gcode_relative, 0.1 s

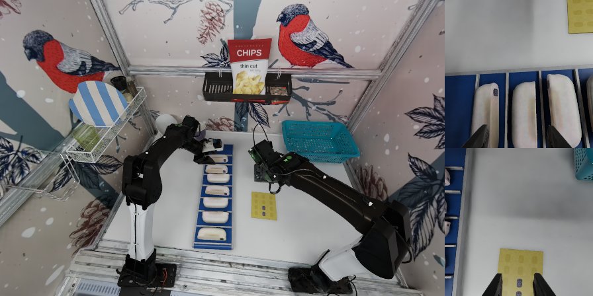R 325 -134 189, 56 -5 -83, -3 -100 4, 27. L 447 87 138, 10 -64 -76, -99 3 -16, 52. Camera -102 9 802, 68 4 -73, 3 -100 -3

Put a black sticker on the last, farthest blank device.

M2
